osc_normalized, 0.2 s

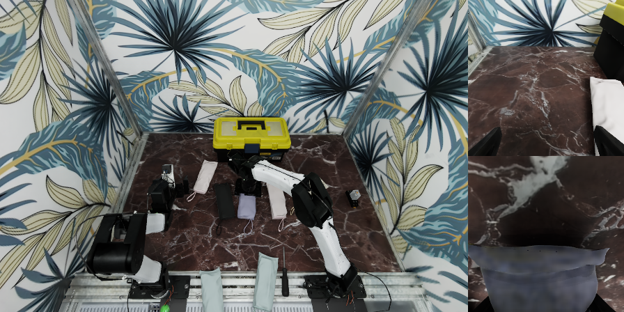R 356 -13 14, 9 -2 -100, -9 -100 1, 68. L 391 303 92, 93 0 -37, 1 -100 2, 94. Camera -110 61 881, 62 -1 -78, 0 -100 1

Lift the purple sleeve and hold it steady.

[-0.003, 0.002, 0.005, -0.003, 0.002, 0.005, -0.28, 0.000, 0.000, 0.000, 0.000, 0.000, 0.000, -1.00]
